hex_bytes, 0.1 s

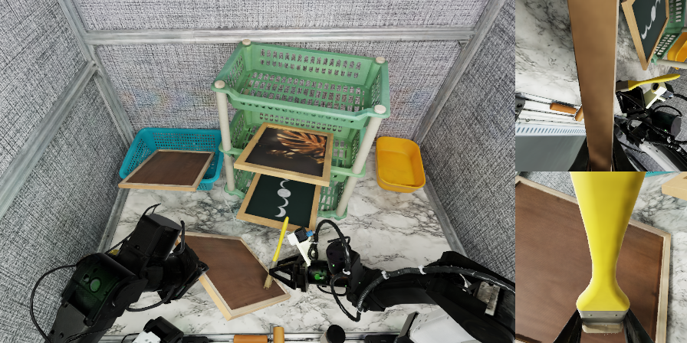R 44 774 303, -94 27 19, 33 68 66, 37. L -130 632 244, 44 83 36, 64 -56 52, 14. Camera 893, -1 77 64, 100 1 0

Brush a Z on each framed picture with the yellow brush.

8308077B08007E5808FFF800800800800800800FFF
